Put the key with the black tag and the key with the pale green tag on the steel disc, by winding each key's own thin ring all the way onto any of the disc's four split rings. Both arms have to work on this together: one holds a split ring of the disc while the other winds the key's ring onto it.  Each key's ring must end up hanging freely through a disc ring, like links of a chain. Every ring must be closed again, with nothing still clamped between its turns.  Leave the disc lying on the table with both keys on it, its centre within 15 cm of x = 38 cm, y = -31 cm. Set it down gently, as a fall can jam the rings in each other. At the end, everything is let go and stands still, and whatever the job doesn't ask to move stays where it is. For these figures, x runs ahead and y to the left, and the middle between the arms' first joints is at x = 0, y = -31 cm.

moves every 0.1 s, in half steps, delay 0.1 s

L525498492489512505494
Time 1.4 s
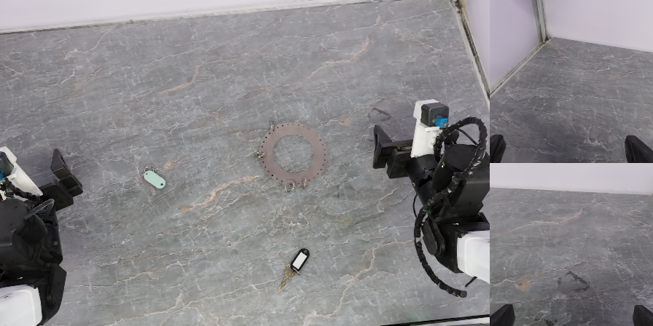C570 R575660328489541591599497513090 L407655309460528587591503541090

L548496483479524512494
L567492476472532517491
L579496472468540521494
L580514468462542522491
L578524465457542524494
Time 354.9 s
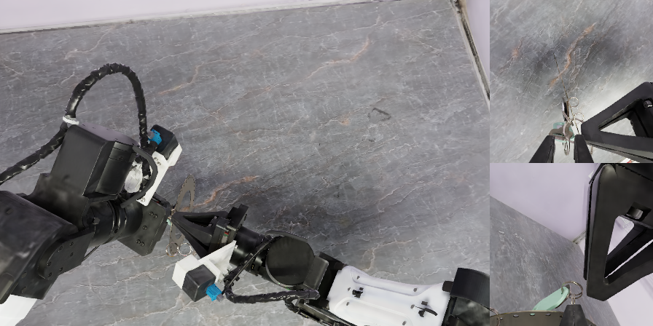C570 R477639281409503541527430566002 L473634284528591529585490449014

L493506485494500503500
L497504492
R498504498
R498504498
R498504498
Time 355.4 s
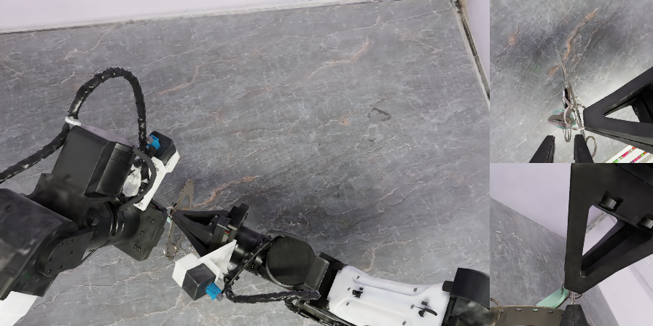C570 R477639281409502542528430566002 L471635282526593525586489449014

R500504500
hold
hold
hold
hold
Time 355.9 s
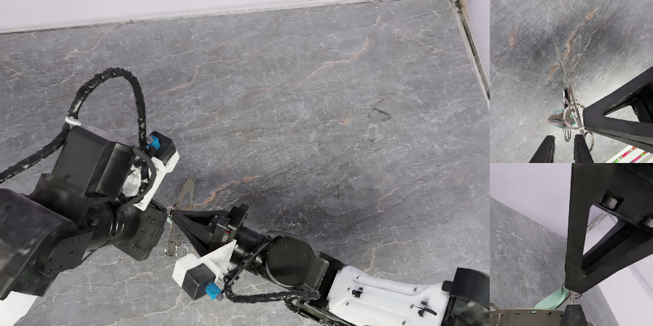C570 R477639281409503542528430566002 L471635282526593525586489449014

hold
hold
hold
hold
hold
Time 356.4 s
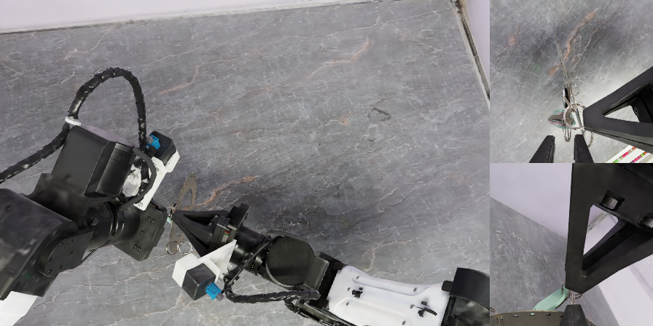C570 R477639281409503542528430566002 L471635282526593525586489449014

hold
hold
hold
hold
hold
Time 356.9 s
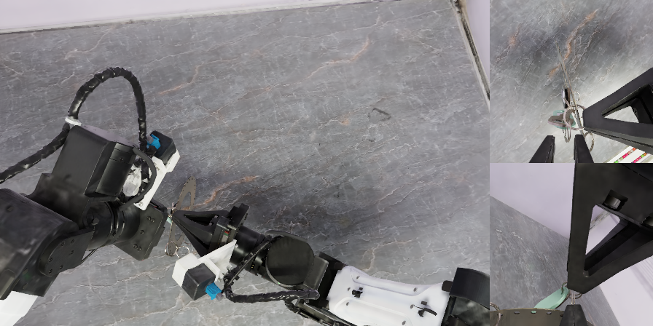C570 R477639281409503542528430566002 L471635282527593525586489449014

hold
hold
hold
hold
hold
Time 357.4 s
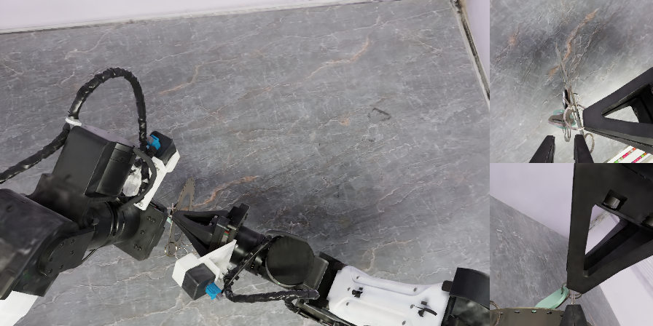C570 R477639281409503542528430566002 L471635282527593525586489449014

hold
hold
hold
hold
hold
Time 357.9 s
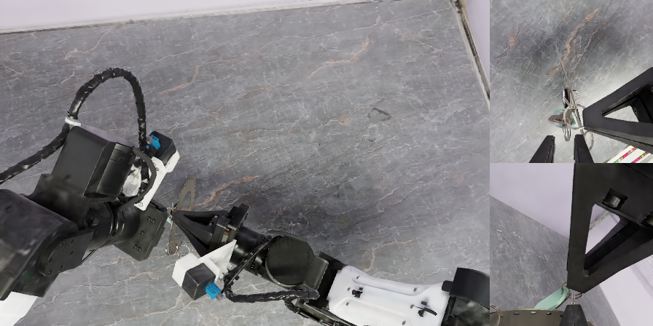C570 R477639281409503542528430566002 L471635282527593525586489449014

hold
hold
hold
hold
hold
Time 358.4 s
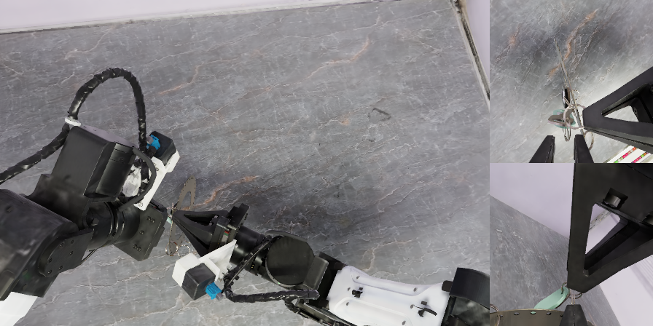C570 R477639281409503542528430566002 L471635282527593525586489449014

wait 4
L502500500500496502500
L502502500501494506500
L502502500503490508500
L502502500505488511500
L500502502505486511500
L500504502505486511500
L498502504503488508500
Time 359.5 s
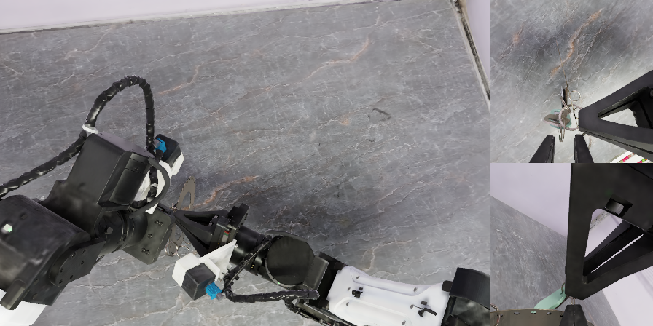C570 R477639281409503542528430566002 L473635281521594528588494453014

L498502504503492506500
L496502504502494504500
L498502504
L498502504
hold
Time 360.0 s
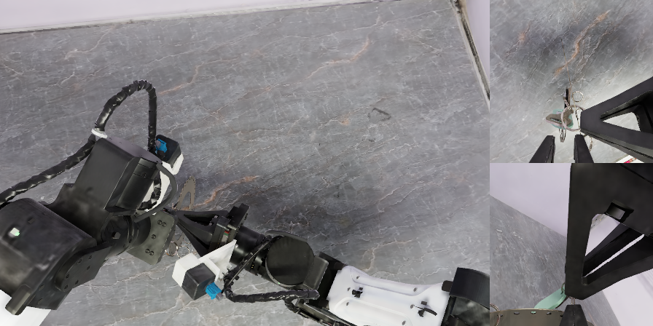C570 R477639281409503542528430566002 L472635282518594530590497456014

hold
hold
hold
hold
hold
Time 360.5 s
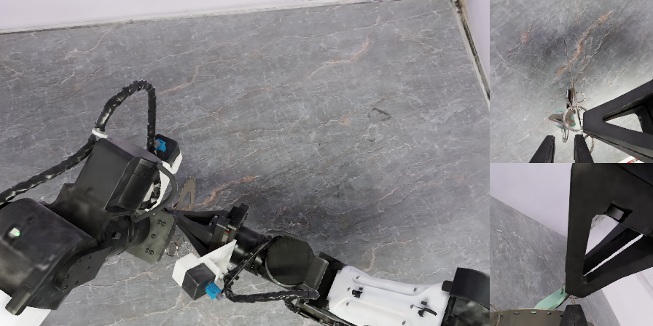C570 R477639281409503542528430566002 L472635282517594530590498457014

hold
L502504502
L502504502
L502504502
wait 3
L500500498500500500495
L500500498500500500495
hold
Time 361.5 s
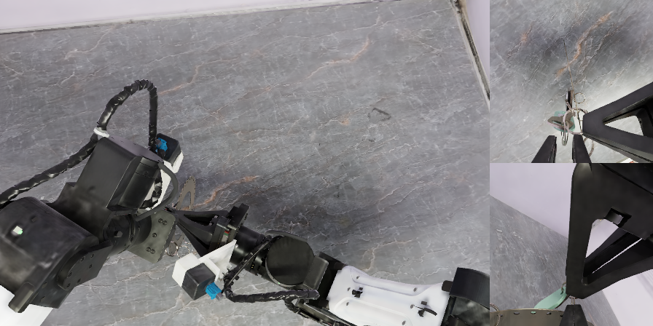C570 R477639281409503542528430566002 L472636282517594530590498456010

hold
hold
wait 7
L500498500500500500495
L500498500500500500495
hold
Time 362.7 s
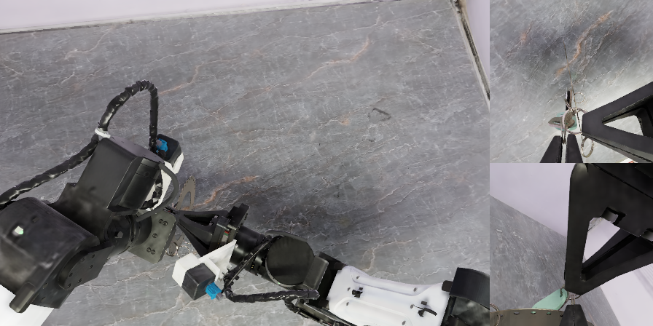C570 R477639281409503542528430566002 L472636282517594530590498456002

hold
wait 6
R500500500494500503499 L500498500511498495500
R500500500485500507499 L500496502523498492500
R500498500479500510499 L502496502533496487500
R500498500477500512499 L503492506540496486500
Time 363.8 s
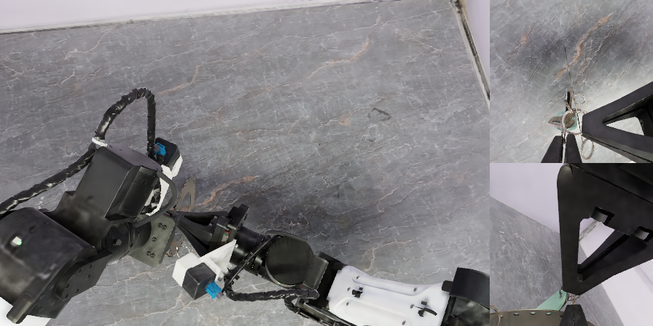C570 R477639281409504540528433568002 L472637281518592535590498457002

R502498504475502514499 L505488511540496484500
R502496504473502513499 L507486515542496484500
R501496506470502515499 L508486519542496482500
R502496504468502515499 L508484521544496480500
R502496504466502517499 L508484521544498480500
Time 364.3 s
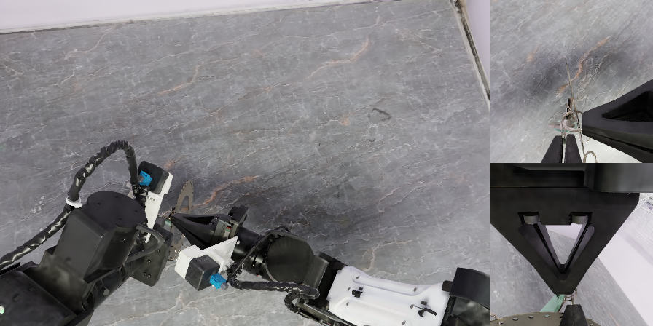C570 R477639280408504539531446578002 L472637280524581554591501458002

R501496506464502517499 L510482521546498480500
R501496506464502517499 L510480523546498480500
R501494506464502519499 L510480523546498480500
R502494504464502519499 L510478523546500478500
R500492502464502519499 L508478523548500479500
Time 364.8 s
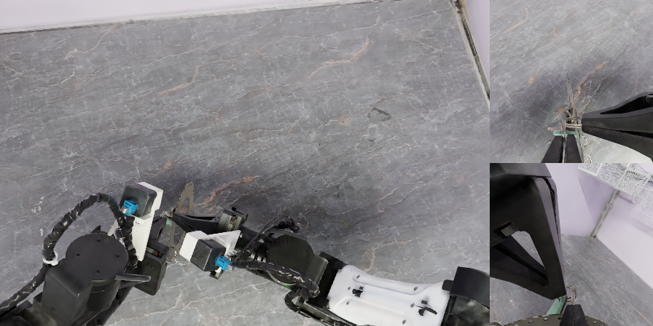C570 R477640281408505540536466587002 L472638280531563571591501459002

R500490502464502519499 L508478521548500481500
R500490502464500521499 L508476521548500481500
R500486502466500521499 L508474521544500484500
R500484502468500521499 L508472521540500486500
R500484500470500521499 L506472519535498487500
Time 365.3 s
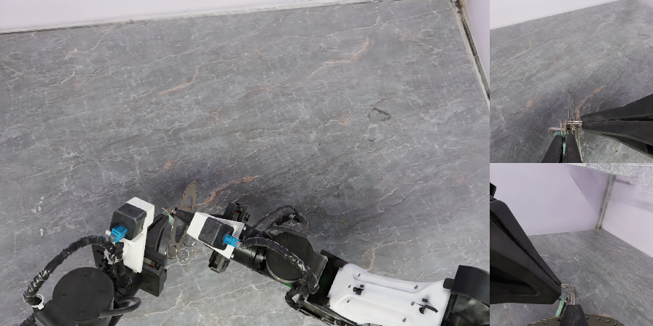C570 R478641282409506541540489591002 L472639282537543582591500459002

R498482498470500521499 L506472517533498487500
R497484494468498521499 L506474517533500487500
R495484491468496521499 L504474517533500487500
R495482491476496518499 L505472515529500491500
R495482489485494515499 L505470511523500492500
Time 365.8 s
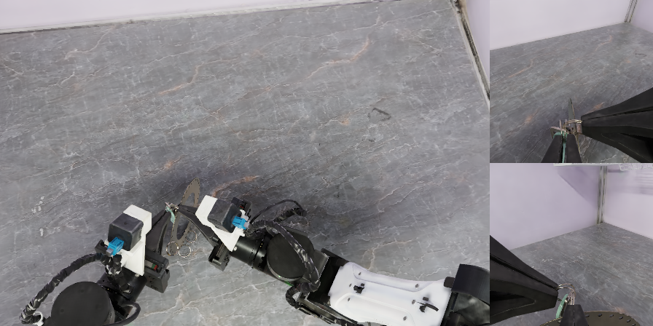C570 R479641284410506543543508590002 L473639283539529588591500459002

R493482487493494511499 L503470508517500496500
R493482487497494508499 L501474506515500495500
R493484487501494506499 L500480504512500497500
R493484487501494506499 L500482504510500497500
R495486489502496504499 L500484504508500499500
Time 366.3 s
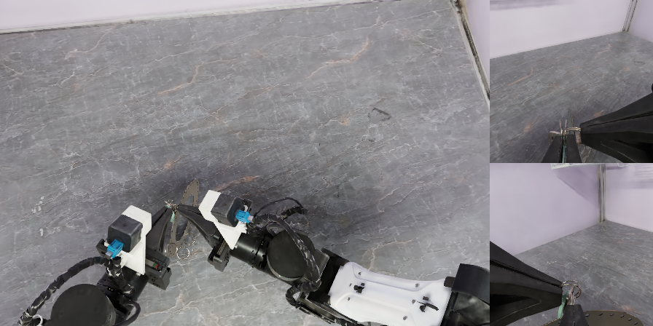C570 R479640283410506542543515589002 L474638284540524589591501459002

R495488489 L500488504506500499500
R495492491 L500492502
R497494494 L500494502
R497494494 L500494502
R497496494 L500494502
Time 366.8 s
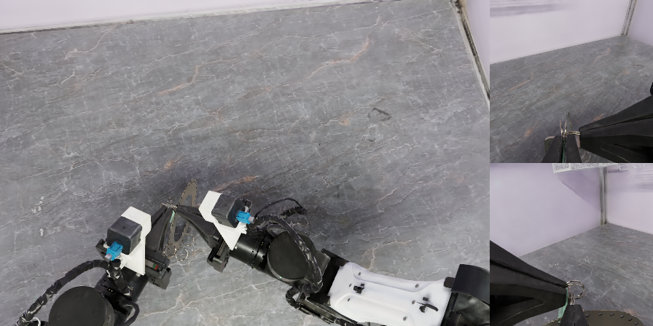C570 R478639283409504542542515589002 L474637284540521589591502459002

R497496494
R497498494
R497500494
R497500494
R497502494
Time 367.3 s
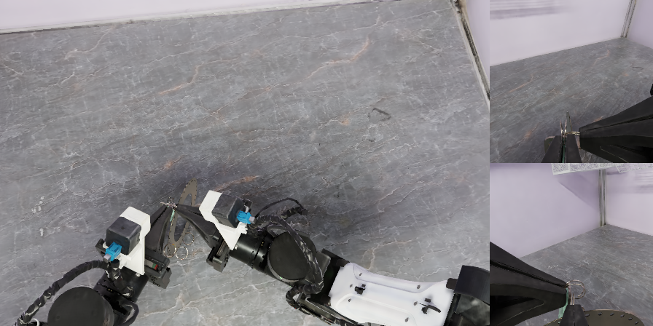C570 R478639283409504542542515589002 L474636284540520589591502459002

R497502494
R497502494
R497502494
R499502494
R499502494
R498502496
R498502496498496502499 L502500498
R498500496494496503499 L506502497
R498500496489496505499 L509502495
R498502496487496507499 L511502495
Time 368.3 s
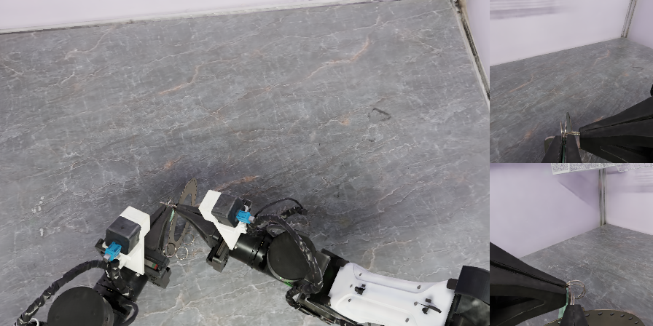C570 R478639283409504542542516589002 L474636284540520589591502459002

R498502496489496505499 L506502497
R498500496494496503499 L506502497
L506500497
L506502497
L506502497
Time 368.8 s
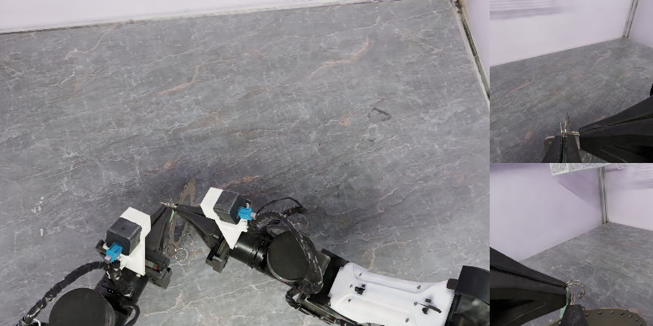C570 R478639283409504542542521588002 L474636284539520590592502460002

L506500497
L506500497
L506500499
L504500498
L504498498
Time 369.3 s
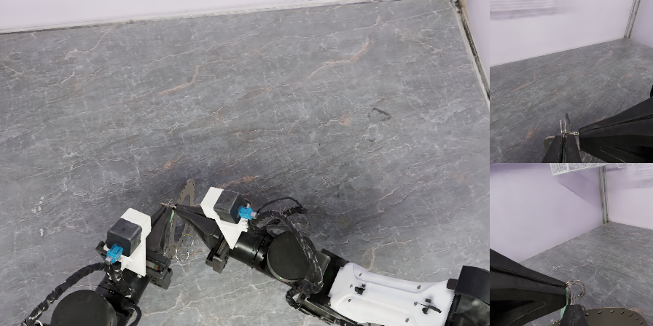C570 R478639283409504542541522588002 L474636284538520590592502461002

L504498498
R500502498502498500499 L504498496
R498500498504498498499 L505498494
R500502498506498499499 L503498494
R500500498508498497499 L503500492
R500500498506498497499 L503500492
R500500498506500499499 L505500494
L504502496
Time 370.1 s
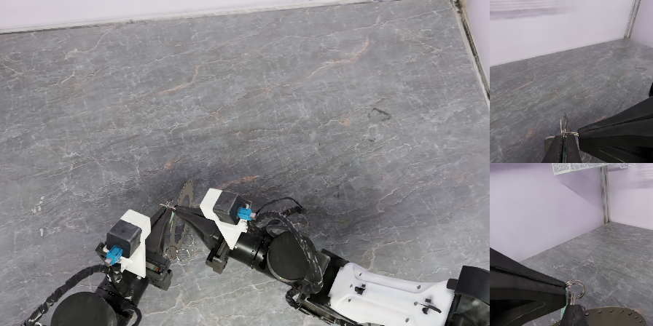C570 R478639282409504541541521589002 L474636284538520590592502461002

L504502496
L504502496
L504502496
L502502496
hold
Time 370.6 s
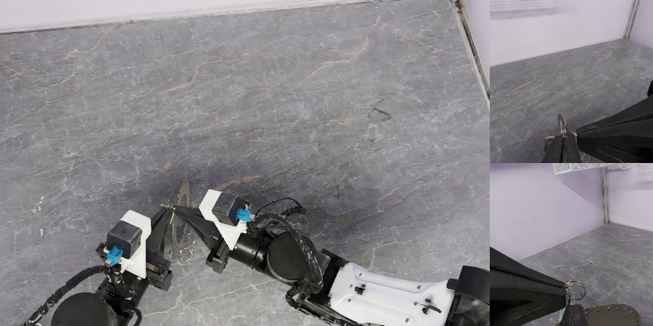C570 R478639282409504541541519589002 L474636283538520590592502461002

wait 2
L502504498
L502504498
L502504498
L502504500
L502504500
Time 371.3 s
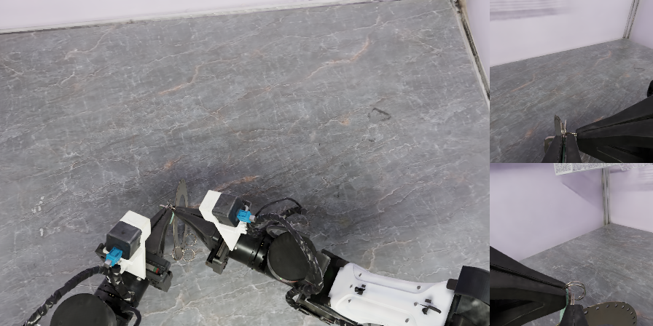C570 R478638282409503541540519590002 L474635283538520590592502461002

hold
hold
hold
hold
hold
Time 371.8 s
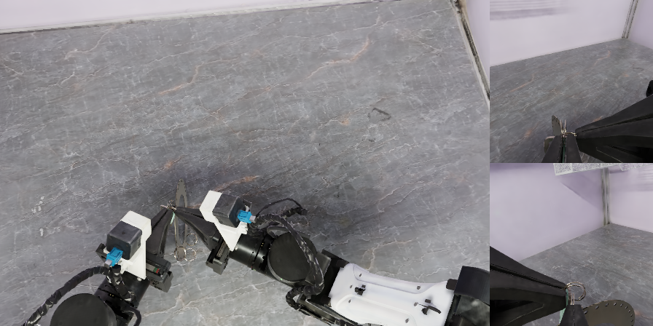C570 R478638282409503541541519589002 L474636283539520590592502460002

hold
hold
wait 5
R500502502504500496499 L500498496
R500502502507500495499 L501498492
R500502502509500495499 L499500492
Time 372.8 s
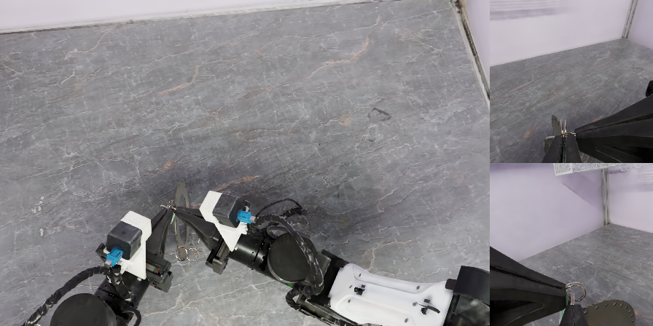C570 R478638282409503541541518590002 L474636283539520590592502460002

R500502502506500497499 L497502492
R502502504504500496499 L497502494
R502504504 L495504493
R501506506 L496506496
R501506506 L496506496
